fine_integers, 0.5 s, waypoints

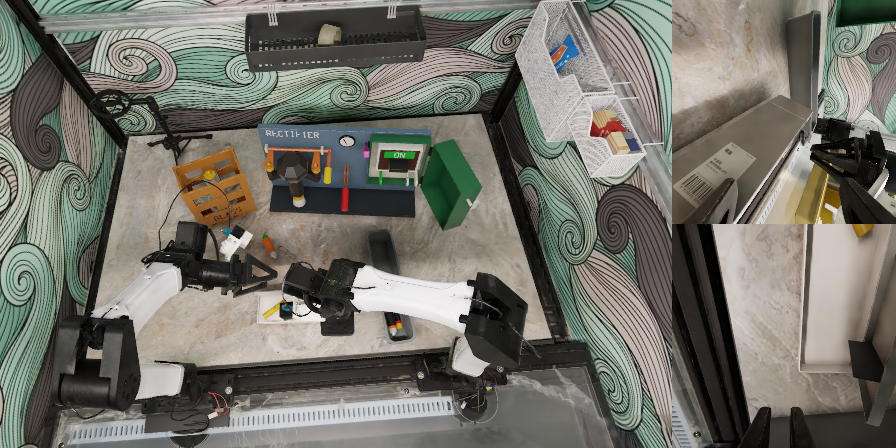R 119 -32 104, 1 5 -100, 100 -6 1, 12. L 217 117 119, -2 -90 -44, -5 -44 90, 71. Camera -103 -26 992, 46 -2 -89, -7 -100 -1
11887,-3231,10412,-22669,-21342,-579,1194,21700,11742,11931,20250,-689,102,7121

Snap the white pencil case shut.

11479,-3705,10591,-22655,-21455,-360,1099,17083,10663,8841,23165,-305,-126,7178
